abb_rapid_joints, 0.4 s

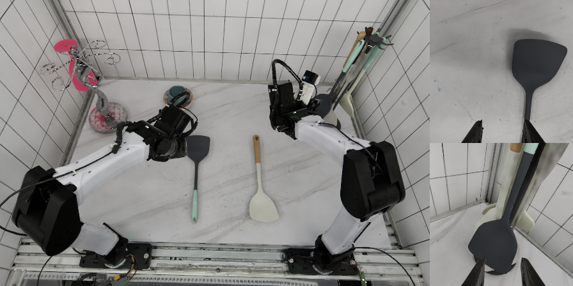R joints 22 101 71 -9 66 24, 450 -290 222, 62 -74 -25, -71 -67 22, 30. L joints -33 83 61 -44 -12 -41, 302 155 132, 45 -3 -89, 15 -98 11, 35. Camera -126 30 850, 54 -1 -84, 2 -100 2
T_ROB_R: MoveAbsJ [21.9,101.3,71.4,-9.5,66.5,23.9], vmax, fine, tool0;
T_ROB_R: g_MoveTo 30.0;
T_ROB_L: MoveAbsJ [-33.3,82.9,61.2,-44.4,-12.5,-40.6], vmax, fine, tool0;
T_ROB_L: g_MoveTo 35.3;

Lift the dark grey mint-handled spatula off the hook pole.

T_ROB_R: MoveAbsJ [18.1,110.9,84.3,20.2,83.0,5.3], vmax, fine, tool0;
T_ROB_R: g_MoveTo 29.0;
T_ROB_L: g_MoveTo 36.2;
